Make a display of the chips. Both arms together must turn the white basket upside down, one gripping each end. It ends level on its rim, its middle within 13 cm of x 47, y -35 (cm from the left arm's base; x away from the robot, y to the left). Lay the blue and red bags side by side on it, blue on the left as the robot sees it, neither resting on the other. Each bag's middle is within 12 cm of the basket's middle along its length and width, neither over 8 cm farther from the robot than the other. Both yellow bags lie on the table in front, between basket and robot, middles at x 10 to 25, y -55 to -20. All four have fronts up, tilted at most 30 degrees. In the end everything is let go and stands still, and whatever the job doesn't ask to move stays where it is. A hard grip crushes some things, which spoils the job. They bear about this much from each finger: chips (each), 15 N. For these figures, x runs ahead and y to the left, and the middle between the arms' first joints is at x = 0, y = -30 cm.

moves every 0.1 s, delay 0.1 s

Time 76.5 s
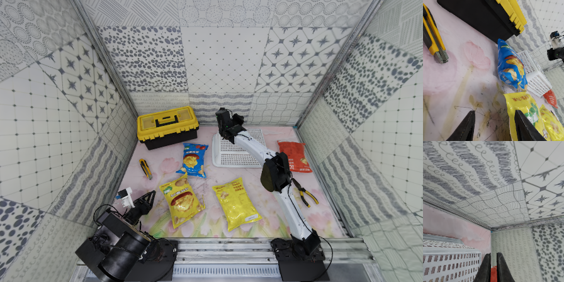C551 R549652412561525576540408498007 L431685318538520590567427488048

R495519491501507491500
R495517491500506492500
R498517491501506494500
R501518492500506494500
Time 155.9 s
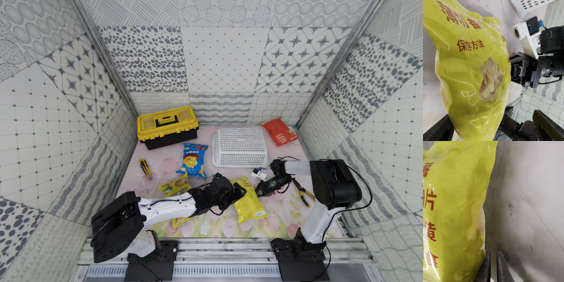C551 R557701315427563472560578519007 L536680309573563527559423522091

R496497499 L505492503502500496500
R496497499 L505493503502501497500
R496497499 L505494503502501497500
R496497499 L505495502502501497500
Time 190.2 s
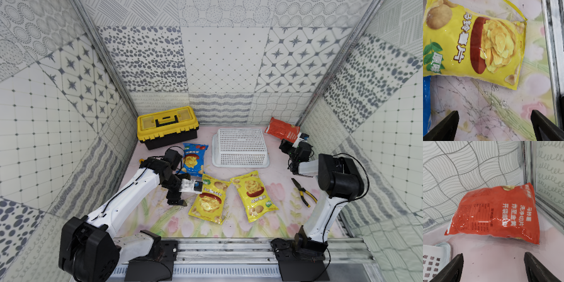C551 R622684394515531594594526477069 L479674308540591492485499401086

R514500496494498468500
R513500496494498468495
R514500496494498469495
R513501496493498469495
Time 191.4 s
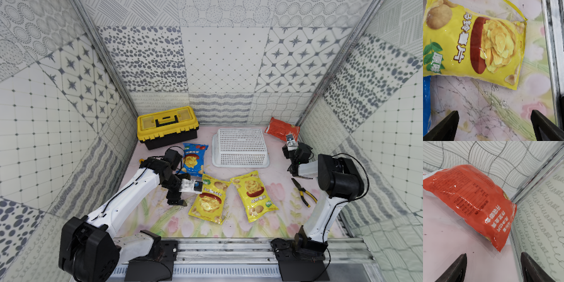C551 R627685391527531591583444495062 L479674308540591492485499401086

R513504495490499470500
R514506495489499470500
R514507495489499471500
R514508495488498471500
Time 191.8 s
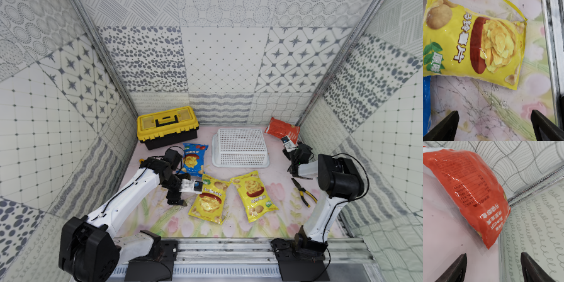C551 R629685391531530590565424503062 L479674308540591492485499401086

R514510494488498471500
R515513494487499471500
R515515495486499472500
R516519496485499472500
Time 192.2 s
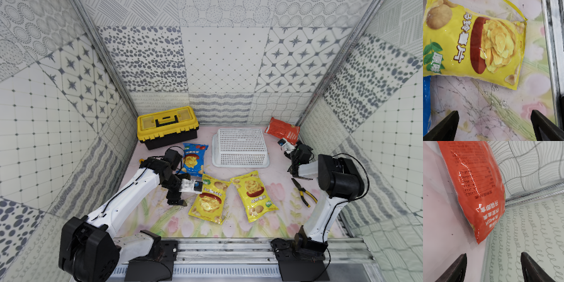C551 R631684390535529589539409514062 L479674308540591492485499401086

R516523498484499472500
R516525501486500479500
R515525504489501486500
R515520507493501491500
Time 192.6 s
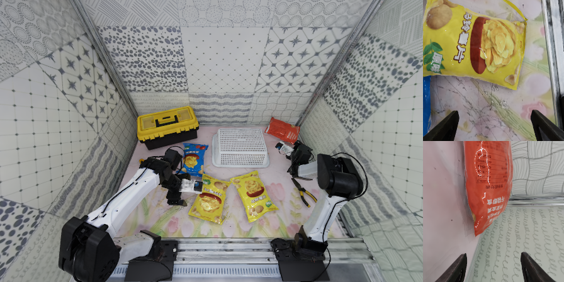C551 R632687389538530587520405524062 L479674308540591492485499401086

R514518508495502494500
R514519507495502495500
R512519506495502496500
R511517504496502497500
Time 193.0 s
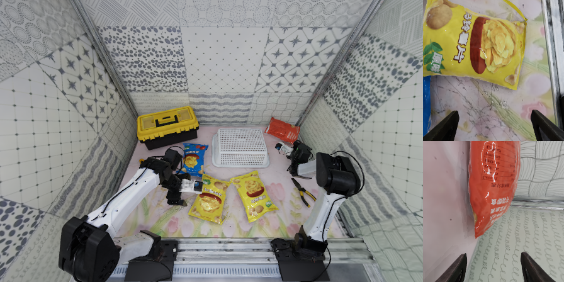C551 R634688391540530587514405526062 L479674308540591492485499401086

R510515503496502498500
R510515501496502499500
R509515501496502499500
R509516501496502500500
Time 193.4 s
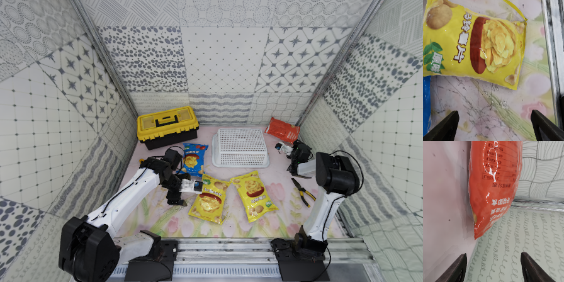C551 R635689392540530587512404527062 L479674308540591492485499401086

R508516501496502500500
R507515500496502500500
R504511499497502500500
R502506499
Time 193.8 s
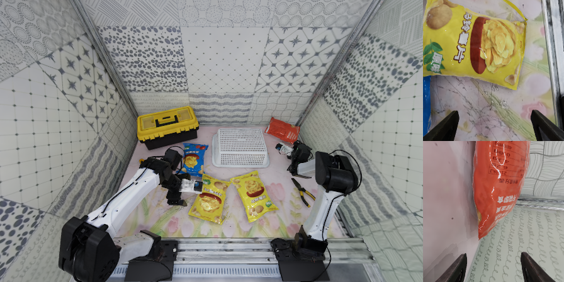C551 R636691392541531586513405529062 L479674308540591492485499401086

R501502500
hold
hold
hold
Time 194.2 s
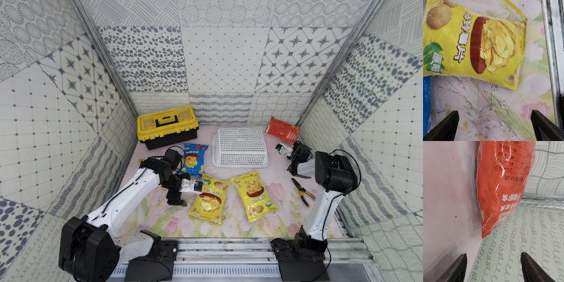C551 R637692392542532585513405529062 L479674308540591492485499401086

hold
R502501509
R505501518
R507501523
R507501522
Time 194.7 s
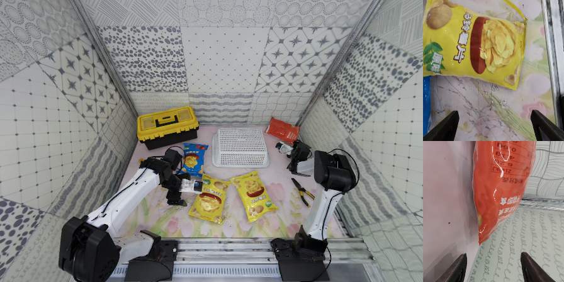C551 R638692396542531585513405529062 L479674308540591492485499401086

R504503512
R504504509
R504504508
R504503507
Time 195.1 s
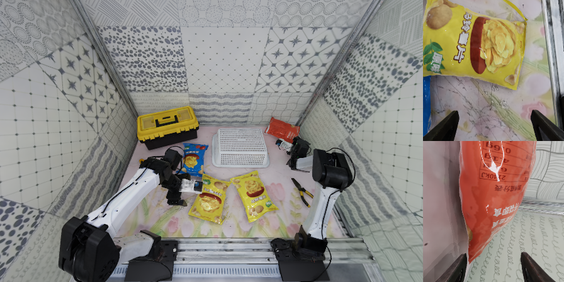C551 R639692401542531585513405529062 L479674308540591492485499401086

R503502506499499500495
R502502504499499500495
R501501503500499500495
R501499502500499500495
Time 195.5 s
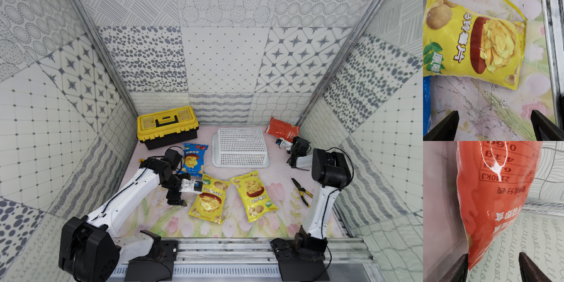C551 R641693403543532585513405530057 L479674308540591492485499401086

R500497501501499500495
R500495501501499500495
R500493502503499499495
R500492502504499498495
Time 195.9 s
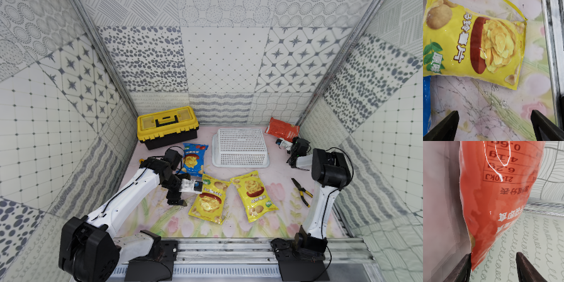C551 R641693403543533584513406530050 L479674308540591492485499401086

R500490503506499498495
R499489503508499497495
R499489503509499497495
R499488503509499497495
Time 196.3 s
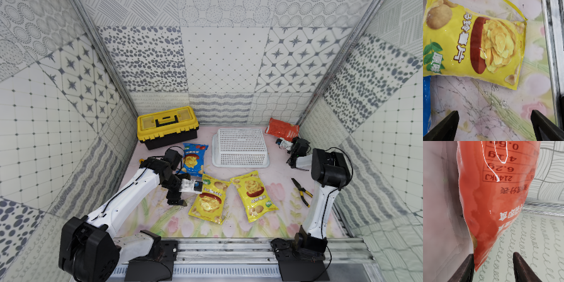C551 R641693404543530585511405528043 L479674308540591492485499401086

R498488502509499497495
R498487502509499497495
R498489501508499497495
R498491500506500497495
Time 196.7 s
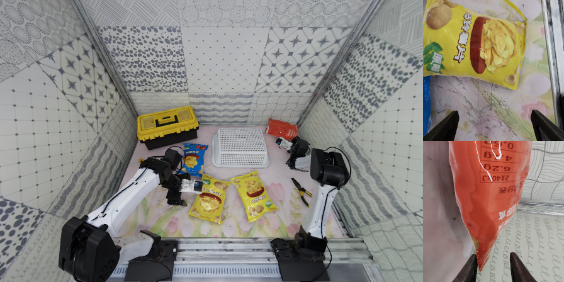C551 R641691405543524587509403522036 L479674308540591492485499401086

R499492499505500498495
R499493499504500499495
R500495498503500499495
R499496498503500499495
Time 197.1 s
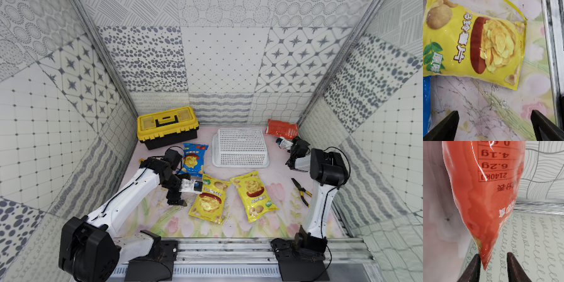C551 R641690405544521587508402520029 L479674308540591492485499401086

R499498498502500499495
R499499498501500500495
R500501499500500500495
hold
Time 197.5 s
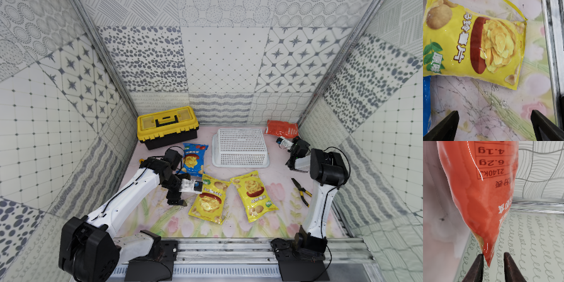C551 R641689405544519588507402517021 L479674308540591492485499401086

hold
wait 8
R500502499499500500495
R499503499499500500495
R499503499500500500495
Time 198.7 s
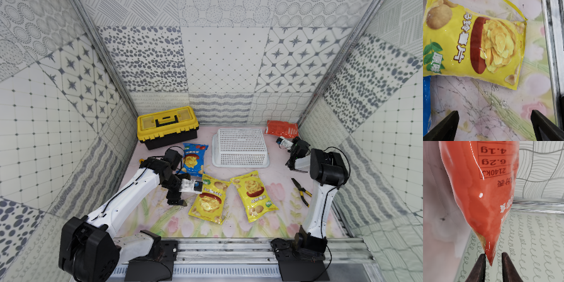C551 R641689404544519588507402517016 L479674308540591492485499401086

R500503500500500500495
R500503500500500500495
hold
hold
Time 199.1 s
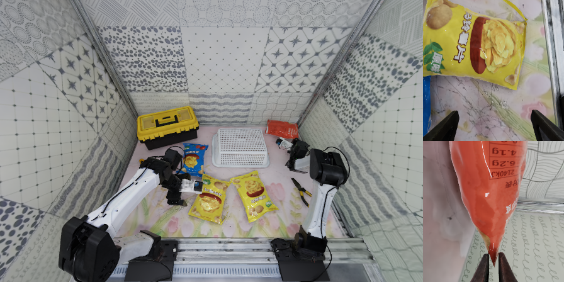C551 R641691404544520588507402519010 L479674308540591492485499401086

R500498500
R500498500
R500498500
R500498500
hold
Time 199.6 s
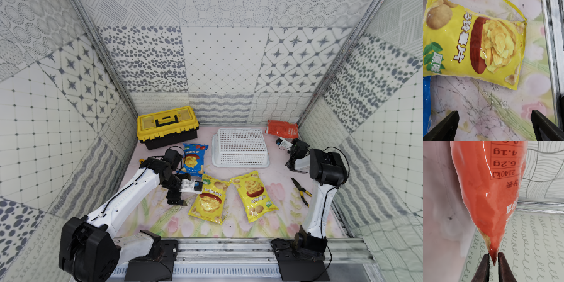C551 R641690404544519588507402518009 L479674308540591492485499401086

hold
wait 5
R500500498499501500500
R500500496499502501500
R499500493499504501500
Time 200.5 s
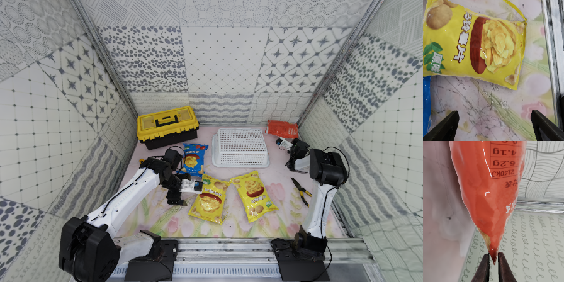C551 R641691404544519588507402518009 L479674308540591492485499401086

R497497491499506501500
R493494489500509501500
R490489487501512501500
R488484485502515501500
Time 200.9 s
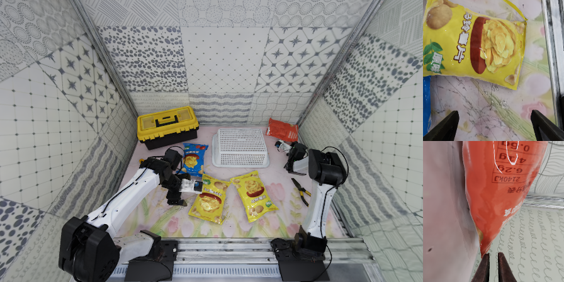C551 R640695400549523584508403522009 L479674308540591492485499401086

R488481482503518501500
R489481480503519501500
R491481479503520501500
R493480477503520501500
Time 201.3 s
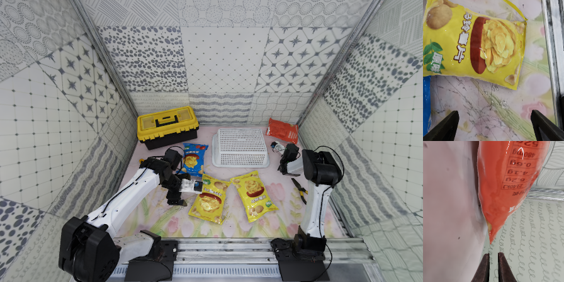C551 R635695395561524576510403522009 L479674308540591492485499401086

R494482475503520502500
R495483474503518502500
R496483473503516502500
R498484473503512502500
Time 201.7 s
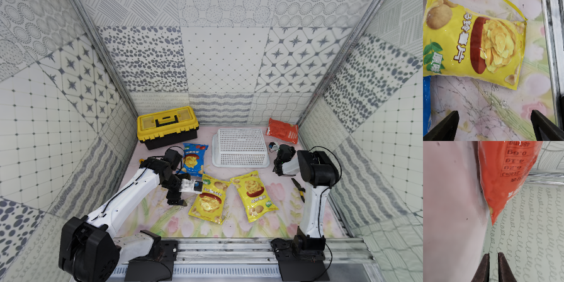C551 R631694388572524565513403521009 L479674308540591492485499401086

R499484473503510502500
R500484473503507502500
R500483473503506502500
R499483474503504502500
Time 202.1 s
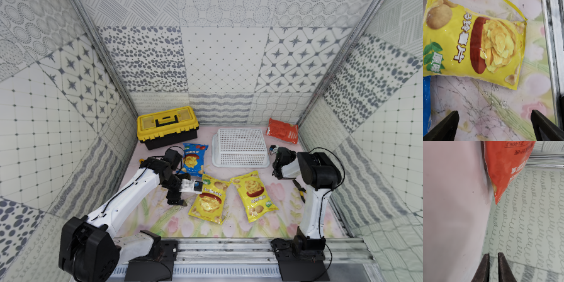C551 R631694379577525559515403521009 L479674308540591492485499401086

R499482476504503502500
R499483479504501502500
R500483481505500502500
R500483489506500501500
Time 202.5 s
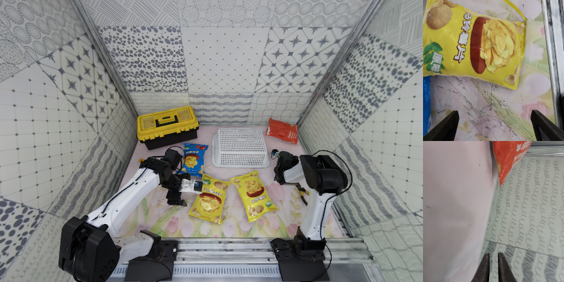C551 R631694370578527557517404523009 L479674308540591492485499401086

R502482492506498502500
R504483494506497502500
R504483493505496502500
R503483497505497501500
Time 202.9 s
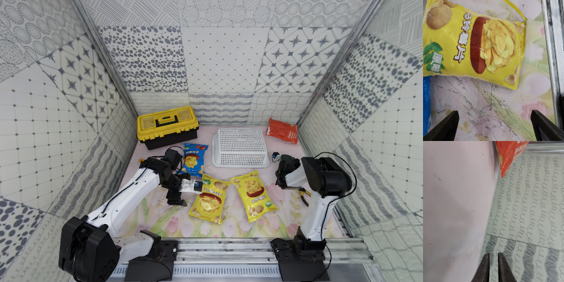C551 R631693365577528558517404523009 L479674308540591492485499401086

R502484499505496501500
R502484500504496501500
R504485498504495501500
R505484498504495500500
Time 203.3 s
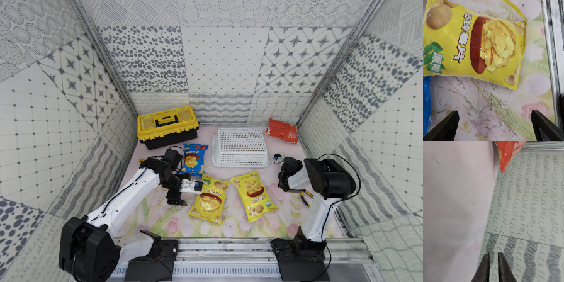C551 R633693363575528560518404522009 L479674308540591492485499401086

R503484499504495500500
R500485502504496500500
R499484505504496500500
R499485505504497500500
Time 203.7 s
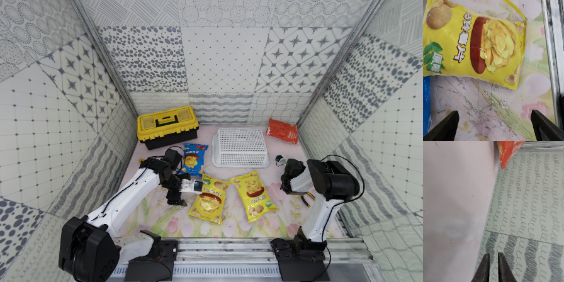C551 R634693361573528562518404523009 L479674308540591492485499401086

R499486504503498500500
R499486504503499500500
R499486503503499500500
R500489503
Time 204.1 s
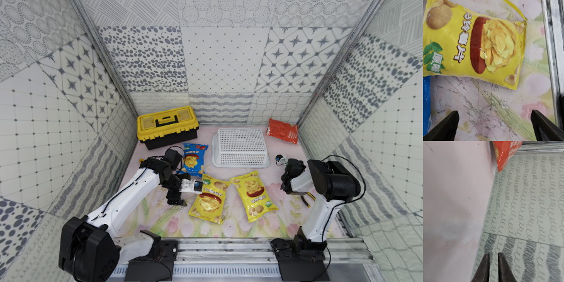C551 R634691362572527563518404521009 L479674308540591492485499401086

R500496502
hold
R500503500
hold
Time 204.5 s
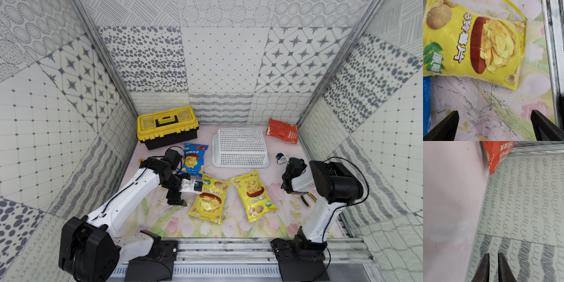C551 R634689362572526564518404519009 L479674308540591492485499401086

hold
hold
hold
hold
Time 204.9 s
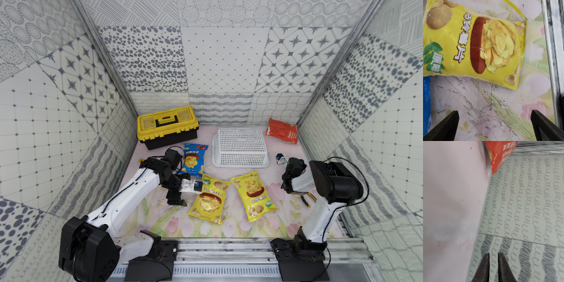C551 R633689362572527564518404521009 L479674308540591492485499401086

R501492505504500506531
R502485509508500512531
R502478516512499518517
R501476521514499522500
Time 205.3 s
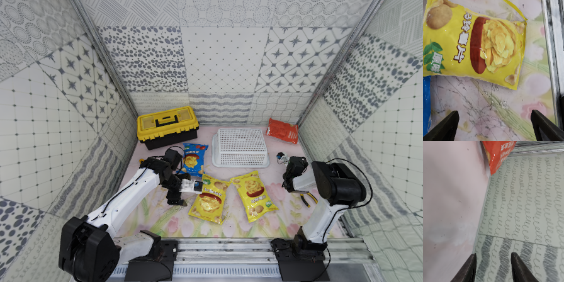C551 R634687363571529565522404518040 L479674308540591492485499401086

R498483524512499524500
R496490524510498526500
R494493527509498527500
R494493530508499527500
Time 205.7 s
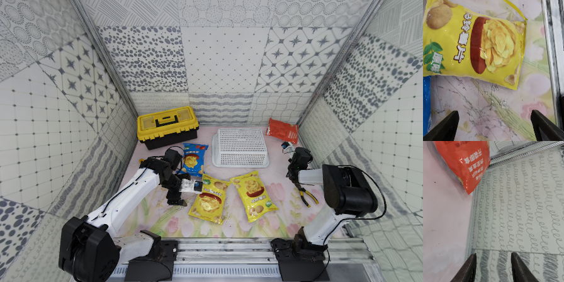C551 R635678373563534570544410504040 L479674308540591492485499401086

R493492536508499527500
R492492540508499527500
R493500529505499521500
R493511529502500522500
